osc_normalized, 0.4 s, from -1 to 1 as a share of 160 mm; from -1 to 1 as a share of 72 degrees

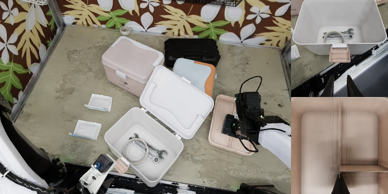R 253 -279 45, 40 -7 -91, -18 -98 0, 2. L -6 110 144, 60 -37 -71, -52 -85 0, 23. Camera -104 -12 755, 52 8 -85, 16 -99 0

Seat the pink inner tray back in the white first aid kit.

[-0.183, -0.025, 0.573, 0.054, -0.140, -0.032, 1.00, 0.000, 0.000, 0.000, 0.000, 0.000, 0.000, 0.51]
